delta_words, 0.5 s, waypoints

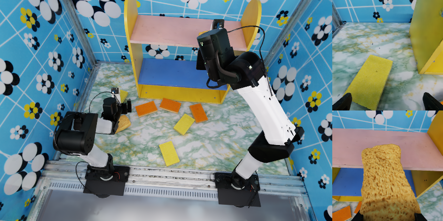R 160 416 505, 9 43 90, 100 -3 -8, 48. L -243 792 566, 2 41 91, 100 1 -3, 94. Camera 871, 1 85 53, 100 -1 0

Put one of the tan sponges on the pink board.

R away 80 close 3
